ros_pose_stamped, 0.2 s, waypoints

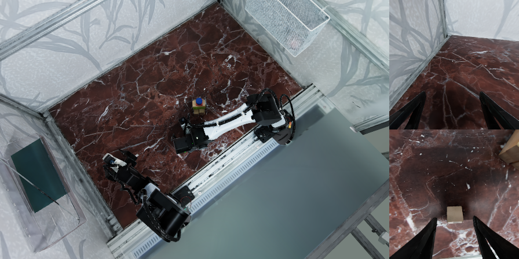R 176 56 31, 24 -3 -97, -6 -100 1, 61. L 312 395 70, 88 26 -40, 29 -96 0, 92. Camera -10 188 1064, 21 -16 -96, -60 -80 0
right_pose: {position: {x: 0.1758, y: 0.0559, z: 0.0308}, orientation: {x: 0.992, y: -0.031, z: 0.121, w: 0.009}}
right_gripper: {position: 0.0612}
left_pose: {position: {x: 0.3117, y: 0.3951, z: 0.0696}, orientation: {x: -0.827, y: -0.120, z: -0.544, w: 0.081}}
left_gripper: {position: 0.0922}

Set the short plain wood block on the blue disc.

right_pose: {position: {x: 0.1759, y: 0.0544, z: 0.0201}, orientation: {x: 0.992, y: -0.033, z: 0.121, w: 0.010}}
right_gripper: {position: 0.0616}
left_pose: {position: {x: 0.3117, y: 0.3951, z: 0.0697}, orientation: {x: -0.827, y: -0.119, z: -0.544, w: 0.081}}
